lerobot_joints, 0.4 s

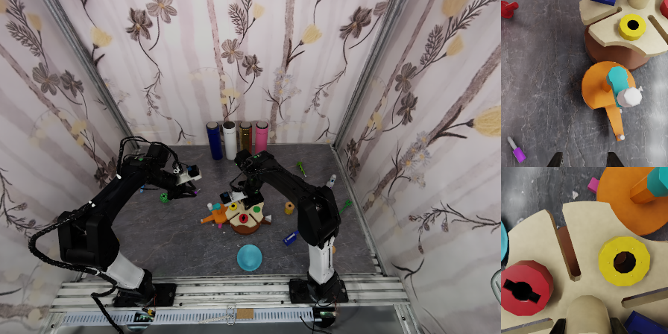R joints 35 110 98 -74 -15 -77, 283 -50 139, -10 25 -96, 92 39 0, 29. L joints -7 92 79 -61 39 65, 320 155 181, 11 -63 -77, -98 -18 1, 29. Camera -141 -59 877, 64 -1 -77, -2 -100 0
{"right_j1.pos": 34.8, "right_j2.pos": 109.8, "right_j3.pos": 97.7, "right_j4.pos": -73.9, "right_j5.pos": -15.0, "right_j6.pos": -77.5, "right_grip.pos": 29, "left_j1.pos": -7.4, "left_j2.pos": 92.3, "left_j3.pos": 79.0, "left_j4.pos": -61.5, "left_j5.pos": 38.6, "left_j6.pos": 64.9, "left_grip.pos": 29}

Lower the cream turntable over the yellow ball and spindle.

{"right_j1.pos": 34.7, "right_j2.pos": 110.0, "right_j3.pos": 97.3, "right_j4.pos": -73.4, "right_j5.pos": -14.7, "right_j6.pos": -77.3, "right_grip.pos": 0, "left_j1.pos": -7.4, "left_j2.pos": 92.3, "left_j3.pos": 79.0, "left_j4.pos": -61.5, "left_j5.pos": 38.6, "left_j6.pos": 64.9, "left_grip.pos": 29}
